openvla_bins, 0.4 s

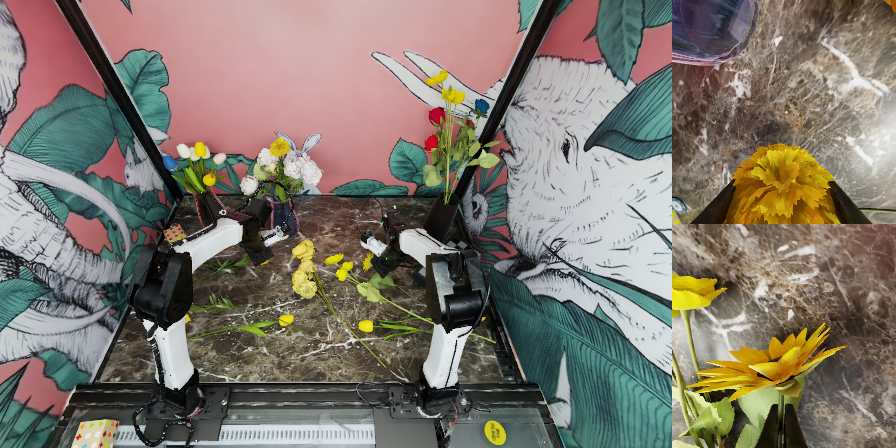R 145 152 964, -20 51 84, 76 -45 46, 3. L -248 94 958, -5 38 93, 54 79 -29, 58. Camera 882, 2 -63 -77

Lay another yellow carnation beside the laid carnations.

128 127 128 129 128 128 0 128 127 127 128 128 128 147
